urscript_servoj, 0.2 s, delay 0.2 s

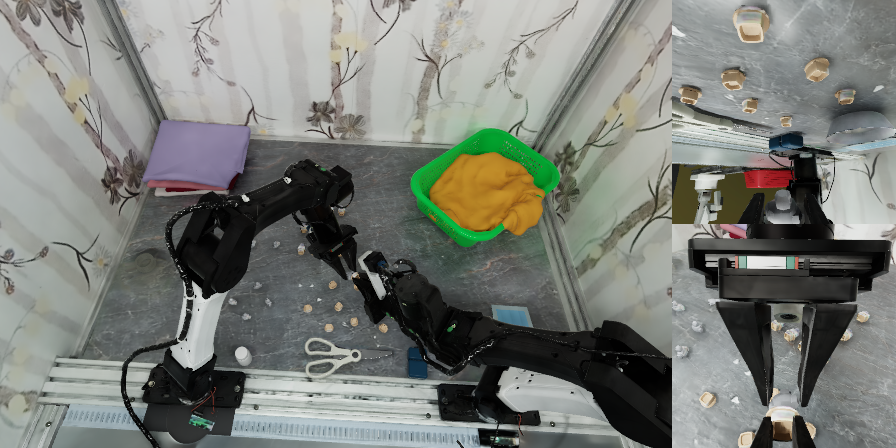R joints 58 66 20 22 11 4, 213 -29 124, 64 65 -41, 71 -70 0, 13. L joints -35 120 98 -76 42 -75, 243 -1 108, -47 -45 -76, 68 -74 1, 19. Camera -155 18 877, 56 1 -83, 5 -100 2
servoj([1.0083, 1.1450, 0.3467, 0.3780, 0.1968, 0.0721]) # right
rq_move(220) # right
servoj([-0.6186, 2.0867, 1.7159, -1.3340, 0.7287, -1.3172]) # left
rq_move(203) # left

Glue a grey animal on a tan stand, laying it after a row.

rq_move(236) # right
servoj([-0.6183, 2.0780, 1.7199, -1.3449, 0.7302, -1.3170]) # left
rq_move(218) # left
